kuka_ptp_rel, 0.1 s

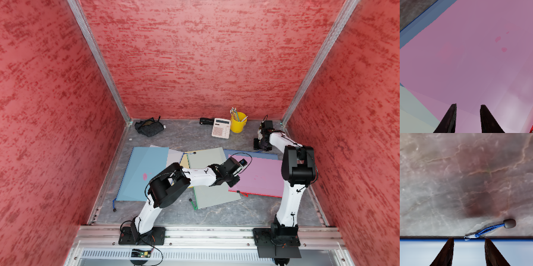R joints -2 121 88 -36 1 5, 477 -321 44, 35 -4 -94, -12 -99 0, 33. L joints -58 122 78 -5 0 0, 285 -150 47, 36 -56 -75, -85 -53 0, 26. Camera -120 52 904, 64 0 -77, 1 -100 1

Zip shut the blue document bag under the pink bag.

R: PTP_REL {A1 -0.01, A2 0.18, A3 -0.24, A4 0.40, A5 -0.01, A6 0.00}
R: GRIP(33.8)
L: PTP_REL {A1 -0.02, A2 0.15, A3 -0.26, A4 0.45, A5 -0.02, A6 -0.02}
L: GRIP(25.7)
